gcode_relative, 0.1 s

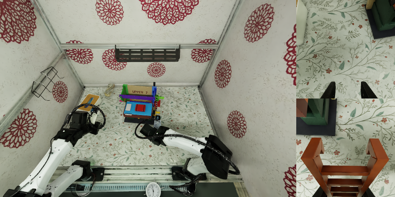R 227 -123 98, 57 -8 -81, -11 -99 3, 41. L 255 256 164, 63 -16 -76, -28 -96 -3, 34. Camera -130 -64 879, 64 0 -77, -1 -100 0

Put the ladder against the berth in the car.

T1 G91 G1 X1.9 Y8.5 Z0.9 A-0.1 B-1.1 C0.1 S0.0
T2 G91 G1 X-0.3 Y-0.2 Z0.4 A0.0 B0.0 C-0.2 S33.5
